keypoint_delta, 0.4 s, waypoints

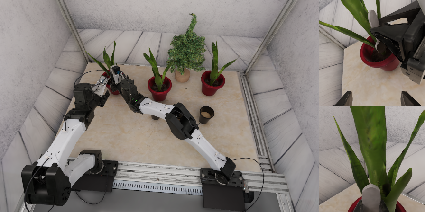R -240 655 632, -58 -9 81, 81 1 58, 18. L -282 654 523, 3 42 91, 86 46 -24, 55. Camera 881, 1 84 55, 100 -1 0

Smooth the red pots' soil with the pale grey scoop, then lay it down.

R494564522510511507487510491 L500500500496498501504502499
